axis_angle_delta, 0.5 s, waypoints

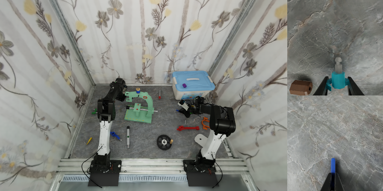R 411 -263 19, 39 58 -71, 83 -56 0, 6. L 527 269 30, 18 6 -98, -38 -92 -13, 30. Camera -126 60 897, 63 0 -78, 0 -100 0

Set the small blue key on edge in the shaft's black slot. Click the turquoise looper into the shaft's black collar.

right position: -1.4 4.8 6.0; rotation: -0.01 0.18 0.98 7.0; gripper: 0.0
left position: -1.0 0.2 2.7; rotation: -0.25 -0.52 -0.82 12.7; gripper: 1.7
